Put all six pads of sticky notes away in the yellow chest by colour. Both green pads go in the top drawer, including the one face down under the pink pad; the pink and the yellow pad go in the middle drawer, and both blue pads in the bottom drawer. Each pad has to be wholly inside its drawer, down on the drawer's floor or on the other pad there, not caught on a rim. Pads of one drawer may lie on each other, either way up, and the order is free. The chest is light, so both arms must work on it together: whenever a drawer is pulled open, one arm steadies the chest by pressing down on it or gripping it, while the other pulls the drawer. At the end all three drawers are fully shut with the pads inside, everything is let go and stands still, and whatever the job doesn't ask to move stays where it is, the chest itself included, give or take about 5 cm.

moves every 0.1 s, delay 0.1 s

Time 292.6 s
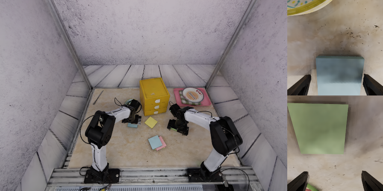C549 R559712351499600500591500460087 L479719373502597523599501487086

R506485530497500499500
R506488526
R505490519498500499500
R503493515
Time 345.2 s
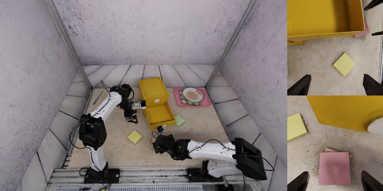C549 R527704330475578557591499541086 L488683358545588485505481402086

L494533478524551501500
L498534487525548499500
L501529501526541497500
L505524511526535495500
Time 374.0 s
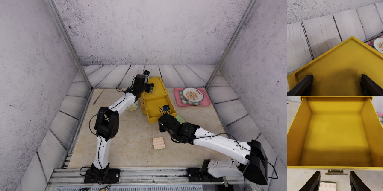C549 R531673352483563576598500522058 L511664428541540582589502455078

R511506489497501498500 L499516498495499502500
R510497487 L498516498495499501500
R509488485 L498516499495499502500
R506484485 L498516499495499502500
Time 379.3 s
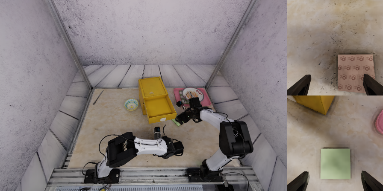C549 R570706376470587539580501560086 L518710330479580557598514516086

R501501499 L531484512508503487500
R501501499 L530484511508503488500
R501501499 L529484511508503488500
R501501499 L527484511508503489500
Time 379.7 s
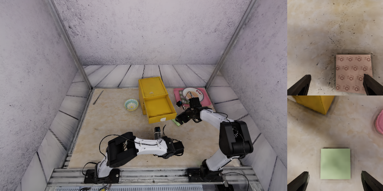C549 R570706376470587539580501560086 L519710330481580558598512516086

R501501499 L524485510507502490500
R501501499 L518488507505502492500
R501501499 L511492505503501495500
R501501499 L505495502
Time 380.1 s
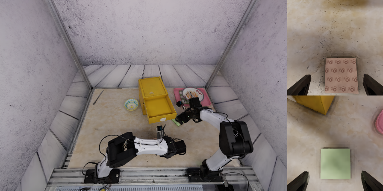C549 R570706376470587539580501560086 L525708332488577562599504515086

R501501499 L502496500
L501497500
L500498499
L499498499
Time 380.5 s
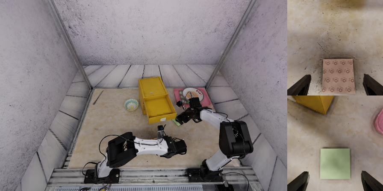C549 R571706376471587539580500559086 L526707333489577563599502514086

L499498499
L499498499
L499498499
hold
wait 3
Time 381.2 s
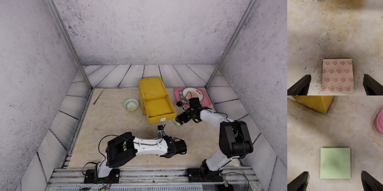C549 R571706376471588539580501559086 L526706333490577563599502514086

hold
R499507503 L502508498
R498513507 L505514497500501500500
R498519507 L506521497
R498520508 L505528498
R498517507504500501500 L502534499
R498514509505500501500 L498539500499500503500
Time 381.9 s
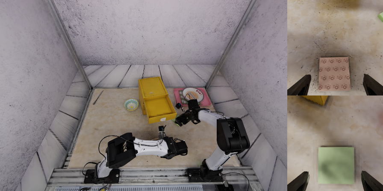C549 R571713376471589536580502559086 L528707332493577564599499513086

R498511509505500501500 L496537499499500503500
R498508510504500501500 L496533499499500503500
R498507508504500501500 L496531500
R498508506503500501500 L496531499499500503500
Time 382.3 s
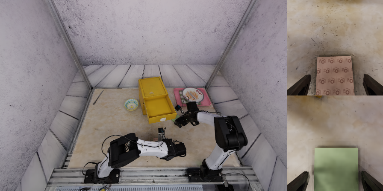C549 R570718376471589536580502559086 L528713332492577564599499512086

R498505505 L495528499499500504500
R498502506 L495524499499500504500
R498499506 L495520499499500504500
R498499505 L495519499499500504500
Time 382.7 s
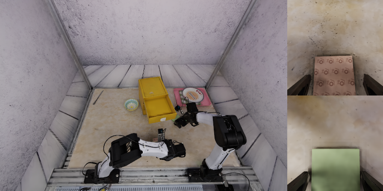C549 R570720376471588537580501559086 L528715332493577564599499512086

R499499504 L494519499499500504500
R499499504 L494519499499500504500
R499499503 L494517499499500504500
R499499502 L497510499
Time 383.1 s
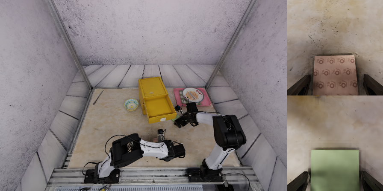C549 R570720377471588538580501559086 L527718332491577563599501512086

R499499502 L500504500
hold
hold
hold
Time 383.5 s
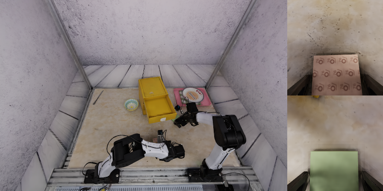C549 R570720377471588538581501559086 L527720332490577563599502512086

hold
R499499500500500500464 L500500500499500500464
R499499500500500500464 L500500500499500500464
R499499500500500500478 L499500500499500500477
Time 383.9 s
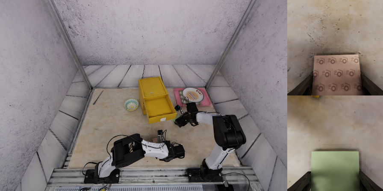C549 R570720377471588538581501559074 L527720332490577563599502512074

R500500499500500500477 L499500499499500500477
R499493498499500500477 L499490499499501501477
R499486497 L499480498
R501476497499501500490 L501472497499504500490
R503467497499502501490 L504465496499506499490
R505448500501505501490 L506466498500506497490
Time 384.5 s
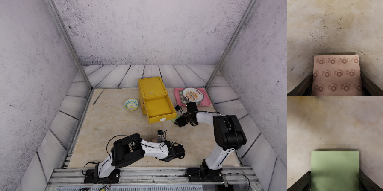C549 R570719376471589536581503559074 L525719331489578562599505511074

R506434502503507501490 L507471499501504496490
R506421501503510501490 L506479500501502496490
R508416498502512501490 L505483500501501497490
R507415496501514500490 L504484500501501497490
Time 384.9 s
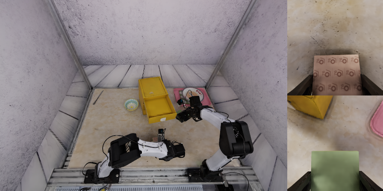C549 R571700378471586542584502554074 L526715331491578562600505508074

R505417493500515499490 L505483500501501497490
R499422490499516499490 L505484500501501497490
R493425489498516499490 L505487501501501497490
R486434489498516498490 L503493500
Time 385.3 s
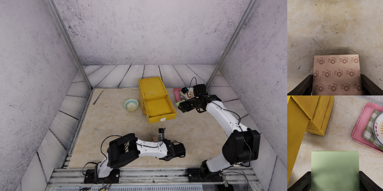C549 R569673381475584549590502543074 L527712331493578562600503507074

R482442490498517498490
R475463491496516497490
R473479493495516496490
R465494494494515496490
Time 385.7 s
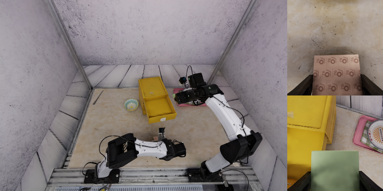C549 R558653380478582553594503534074 L527711330494578563600502507074

R458499496496514496490
R454508497497512496490
R453515498497511496490
R463517500498509496490
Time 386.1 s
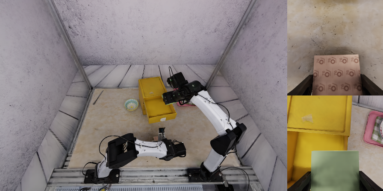C549 R539655378483586548596503529074 L527711330494578563600502507074

R470516502499508497490
R482510503501507497490
R488504503503506497490
R496497504504505498490
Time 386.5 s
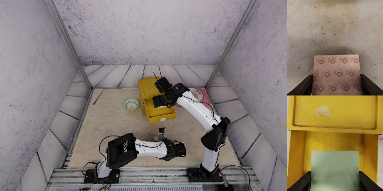C549 R527663377487589543597502525074 L527711330494578563600502507074

R501494505504504498490
R504491506505503498490
R505491506505503498490
R505492506504502498490
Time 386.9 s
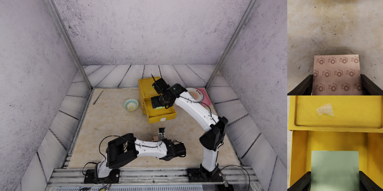C549 R526664376488589544597502524074 L527711330494578563600502507074

R505493505504502498490
R504493505504502498490
R503496503502501498490
R501497502
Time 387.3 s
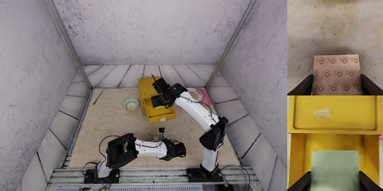C549 R527662378490588546598500522074 L527711330494578563600502507074

hold
R500503499
R500503498
R500503498
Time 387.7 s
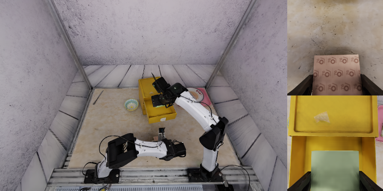C549 R527661378490587548598499521074 L527711330494578563600502507074

hold
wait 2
R499506500500500501490
R498511501
R498518501501500501490
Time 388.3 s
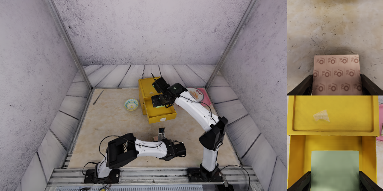C549 R527663378491588546598498522074 L527711330494578563600502507074

R497518502503500502490
R497516503504500504490
R497509503506500505490
R497502504507500506490
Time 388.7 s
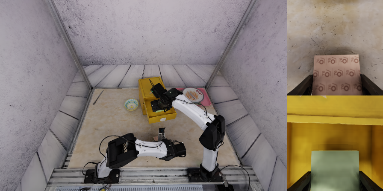C549 R527675377494590542597496522074 L527711330494578563600502507074

R497500504507500506490
R497500504506500505490
R498500503505500505490
R499495503505500504490
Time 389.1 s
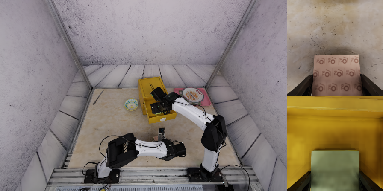C549 R527680377493590544598497522074 L527711330494578563600502507074

R500494501503500503490
R501494500502500503514
R502494498501500502510
R502486498501500502508
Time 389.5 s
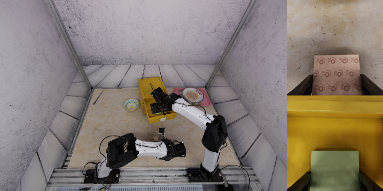C549 R527681378492589545598497522079 L527711330494578563600502507074

R502477497
R502468498
R501463499
R502469497
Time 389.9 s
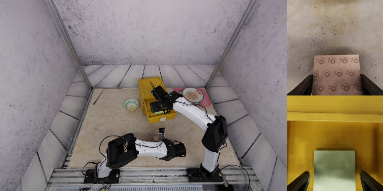C549 R527675378491588547598498522084 L527711330494578563600502507074

R504479495
R508483486500499500500
R511481479501499500500
R519473465504498501500
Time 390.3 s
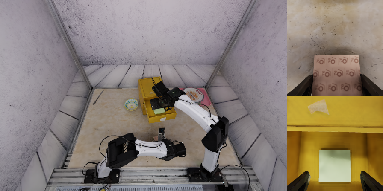C549 R527669377490588547598499522084 L527711330494578563600502507074

R526462454507497502500
R536460448510497503479
R540464449511497504479
R542481457510498503489
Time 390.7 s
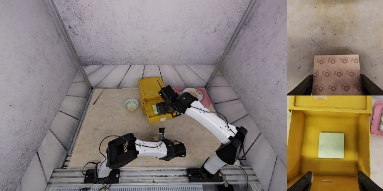C549 R535660363487585552597499525069 L527711330494578563600502507074

R540492467509498502500
R539507479508499502500 L500490496498505501490
R540515487508500502500 L500479492497509502490
R539523497507501502500 L502458488494517502490
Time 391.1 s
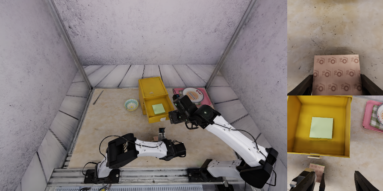C549 R549659350486581557596499526063 L527711330494578563600504505074

R533525502506500503500 L504437484492523501490
R524525508505499504500 L507417485490531500490
R519524511505499504500 L510407487490537499490
R512518510505498504500 L509408495490542501490
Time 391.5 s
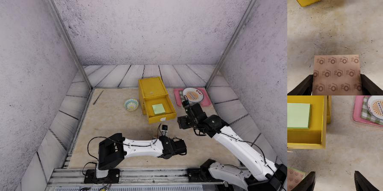C549 R562670349490581558598497521063 L529695327505581558598506483074

R507513509504498504500 L505413503491545502490
R501503507505497504500 L502423516493547503490
R498498505505497504500 L501431522495549502490
R496495503504498503500 L502441530497549499490
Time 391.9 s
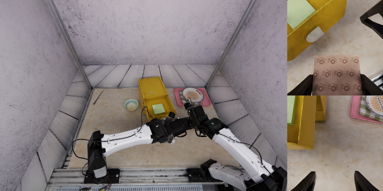C549 R566676351490580559598497520063 L532669333525585547585504448074

R497495502504498503500 L504448536499550497490
R497496502503498503500 L506467544500548495490
R497496502503498503500 L509483550501547494490
R498497501502499503500 L509500551501543493490
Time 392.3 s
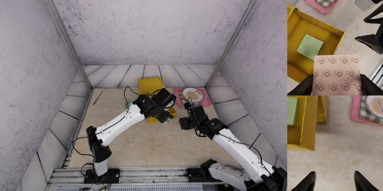C549 R566676352489579560598498521063 L530653351541584534561503420074

R499498500 L511505551502540490490
L512512542503534488490
L512516535504528487490
L513517520503521487490
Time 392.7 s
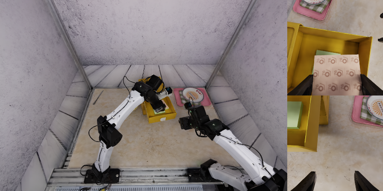C549 R565675352486578561598500522063 L528662371549585519536500407074

L515516514504516487490
L515515507503511488490
L514510505503508489490
L513503504504506488490
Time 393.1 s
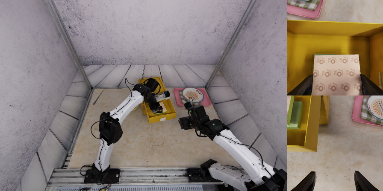C549 R565675352486578561598500522063 L528674375552584512525498403074

L512496504505505488490
L510494503504504489490
L509497500502503491490
L507496498501503492490
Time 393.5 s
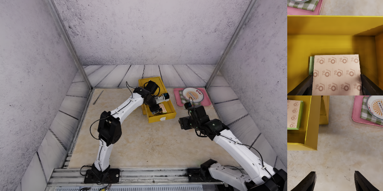C549 R565675352486578561598500522063 L529678376556582513523500403074

L505496496499503493490
L504495495498503494490
L503495495498503495490
L503494495498503495514
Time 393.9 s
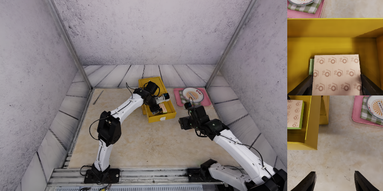C549 R565675352486578561598500522063 L530679377557581514523501403074

L503494495498503495510
L503494495498503495508
L503492496499502495500
L503492497500502496500
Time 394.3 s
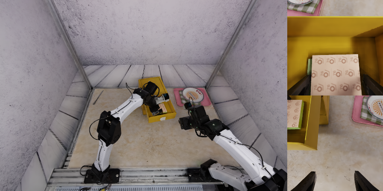C549 R565675352486578561598500522063 L530679376559580512522499402084

L503492497
L503493498
L502494499
L501494500
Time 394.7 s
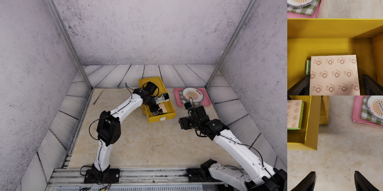C549 R565675352486578561598500522063 L530679376561579510521497402084

L500494501
L500495501
L500495501
L500497501
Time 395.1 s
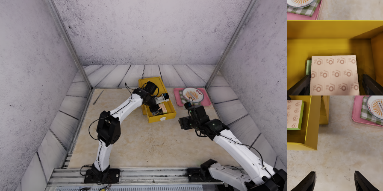C549 R565675352486578561598500522063 L531678375561578511521497402084

L500499502
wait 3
L499494500500499501500
L498487500
R500500501 L498479500
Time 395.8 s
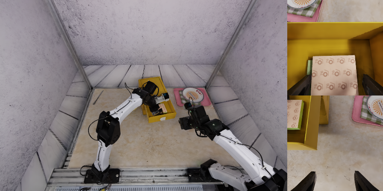C549 R565675352486578561598500522063 L530677375561578511521498402084

R501500501 L499473500
R491499498 L498478500
R481499494500499500500 L497488500497499503500
R463498492503498501500 L491497499496494505500
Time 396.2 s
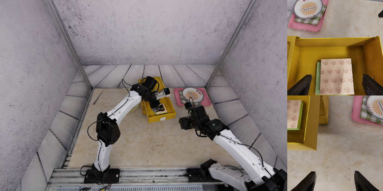C549 R564675351486578561597500522063 L531665376564575514521501402084

R453497493506500501500 L485501500495490505500
R447496498510503502500 L470498500494481506500
R446493504513507503500 L457487499494473505500
R453491511515510504500 L439474501495464504500
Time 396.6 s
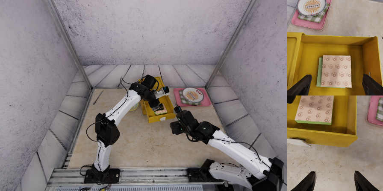C549 R548677346481577561595499530063 L527663375560578518528500404084

R459489514515511505500 L427466506497457504500
R470485518514510506500 L419473512496454504500
R476484519512508506500 L417485516494453505500
R483485525510505505500 L423500520492456505500
